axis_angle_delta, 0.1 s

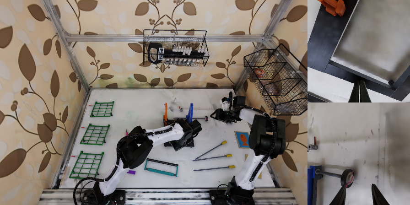R 445 -321 53, 48 39 -78, 0 -89 -45, 38. L 259 -75 43, 17 -2 -99, 47 -88 10, 1. Camera -130 63 898, 63 0 -77, 0 -100 0

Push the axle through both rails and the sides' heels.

right position: 0.2 -0.1 -1.3; rotation: -0.35 -0.37 0.86 17.1; gripper: 3.3
left position: 0.4 0.1 -3.0; rotation: 0.74 0.45 0.49 1.2; gripper: 0.2
